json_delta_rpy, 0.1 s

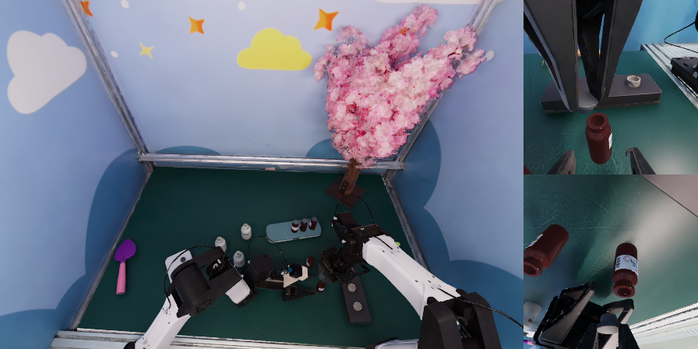R 221 -193 98, -5 35 -94, -87 -48 -13, 17. L 213 -161 49, -7 -99 -15, -100 7 1, 45. Camera -56 -1 860, 68 0 -73, -1 -100 0

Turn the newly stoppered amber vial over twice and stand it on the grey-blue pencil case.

{"right": {"rotation": {"roll": 0.0, "pitch": 0.2, "yaw": 0.1}, "grip": 0.00}, "left": {"grip": 0.50}}
